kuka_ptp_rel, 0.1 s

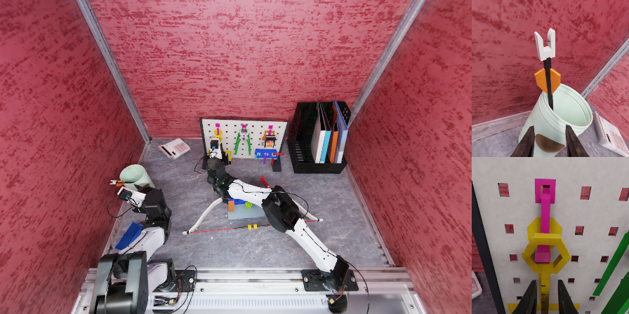R joints 51 150 122 33 55 -6, 520 129 193, 100 -6 4, -6 -100 5, 21. L joints 5 67 15 43 -47 -32, 290 456 177, 61 79 -10, 74 -52 44, 33. Camera -111 64 879, 63 -2 -77, -1 -100 2

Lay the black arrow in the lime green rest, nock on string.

R: PTP_REL {A1 0.40, A2 -1.24, A3 -2.40, A4 0.95, A5 0.40, A6 0.13}
R: GRIP(20.9)
L: PTP_REL {A1 0.26, A2 2.26, A3 2.52, A4 -1.84, A5 -1.16, A6 -2.18}
L: GRIP(32.6)
